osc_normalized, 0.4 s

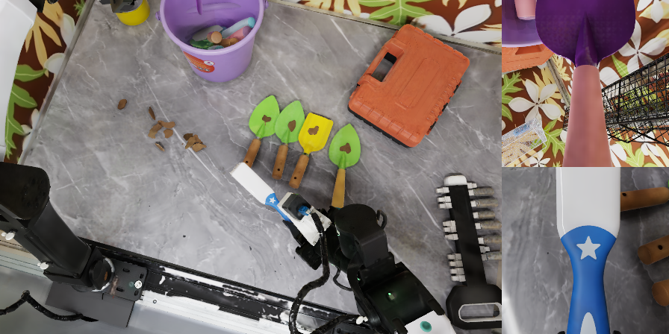R 205 -62 110, 30 65 -70, 90 -44 -3, 22. L 505 230 320, 53 -70 -48, 84 35 42, 25. Camera 146 3 756, 21 6 -98, 25 -97 0

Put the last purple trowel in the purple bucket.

[-0.116, -0.188, -0.298, -0.024, -0.018, 0.008, 1.00, 0.133, -0.030, -0.283, 0.090, 0.173, 0.027, 1.00]
